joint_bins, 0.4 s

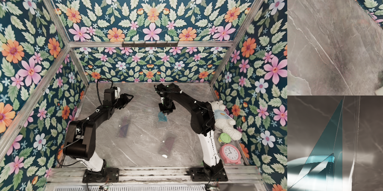R joints 30 129 114 -79 0 22, 363 -97 90, -7 -4 -100, 15 -99 3, 21. L joints -8 93 54 8 34 -51, 432 152 179, 63 -64 -44, 2 -55 83, 51. Camera -117 62 902, 62 0 -78, -1 -100 -1

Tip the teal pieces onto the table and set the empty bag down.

110 119 126 122 128 118 43 118 150 125 176 146 98 138
